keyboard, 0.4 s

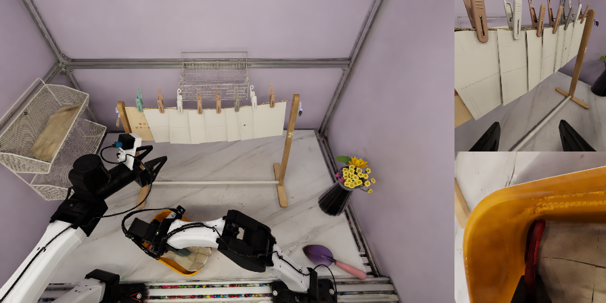R -242 851 312, -29 85 45, 76 49 -42, 9. L -207 538 428, 64 14 76, 77 -1 -64, 60. Camera 888, 0 77 63, 100 -1 0

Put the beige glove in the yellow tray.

R> d1 r9 s1 j1 z18 L> x1
